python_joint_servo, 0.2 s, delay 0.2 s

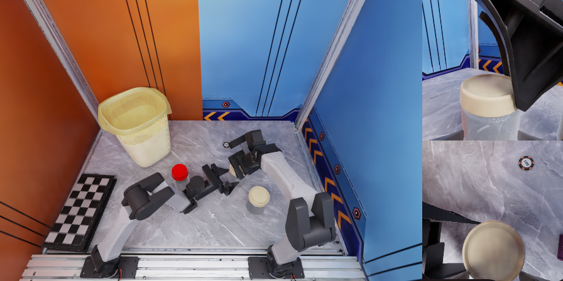R joints 13 90 72 -44 -10 -18, 334 -210 110, 40 28 -88, 56 -83 -1, 65. L joints -51 135 63 75 7 0, 349 -163 50, 52 -85 6, -85 -53 0, 70. Camera -126 -67 881, 64 0 -77, 0 -100 0
right.servo_j([0.232, 1.574, 1.251, -0.773, -0.181, -0.313])
right.gripper.move(0.065)
left.servo_j([-0.890, 2.349, 1.098, 1.311, 0.123, -0.006])
left.gripper.move(0.070)

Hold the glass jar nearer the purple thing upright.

right.servo_j([0.336, 1.539, 1.200, -0.715, 0.067, 0.155])
right.gripper.move(0.055)
left.servo_j([-0.890, 2.354, 1.101, 1.299, 0.125, -0.003])
left.gripper.move(0.060)
